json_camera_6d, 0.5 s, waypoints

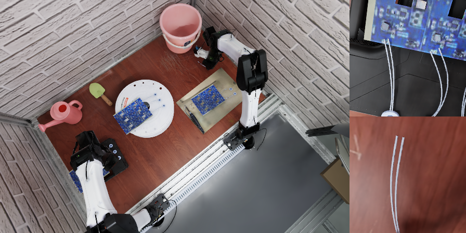R 202 -291 980, 0 24 97, 60 -78 19, 16. L -298 197 783, -6 28 96, -77 -62 14, 36. Camera 918, 0 -22 -98
{"right": {"position": [0.202, -0.291, 0.980], "rotation": [-0.804, -0.577, 0.146, 0.595, -0.781, 0.190], "gripper": 0.016}, "left": {"position": [-0.298, 0.197, 0.783], "rotation": [-0.636, 0.731, -0.249, -0.770, -0.624, 0.136], "gripper": 0.036}}

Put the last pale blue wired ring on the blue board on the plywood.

{"right": {"position": [0.204, -0.293, 0.971], "rotation": [-0.811, -0.570, 0.130, 0.585, -0.791, 0.179], "gripper": 0.012}, "left": {"position": [-0.298, 0.197, 0.783], "rotation": [-0.636, 0.730, -0.251, -0.770, -0.624, 0.136], "gripper": 0.036}}
